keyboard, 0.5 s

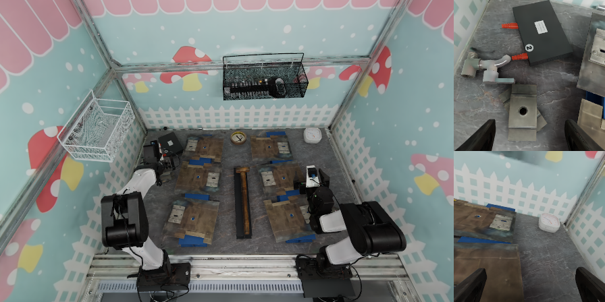R 345 778 462, 7 13 99, 97 -25 -4, 93. L -327 797 533, -13 76 64, 97 -3 23, 73. Camera 906, -2 80 61, 100 2 0

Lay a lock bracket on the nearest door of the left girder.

L> a6 f9 w7 k7 l1 x1
